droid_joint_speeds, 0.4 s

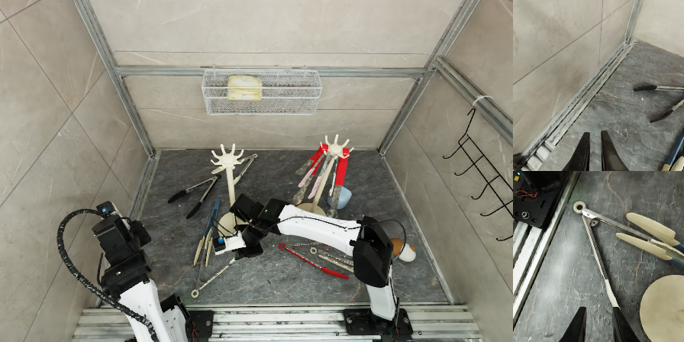R joints 60 117 98 -50 -24 -47, 179 135 115, -18 48 -86, 93 36 0, 26. L joints 35 38 45 -42 0 -1, 204 446 237, 68 47 -56, 58 -82 2, 11. Camera -115 85 886, 64 -2 -77, -1 -100 1

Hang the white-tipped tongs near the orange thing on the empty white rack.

[0.13, 0.54, 0.58, -0.08, -0.16, -0.34, 0.71, 0.00, 0.01, 0.00, 0.00, -0.01, 0.00, 0.88]
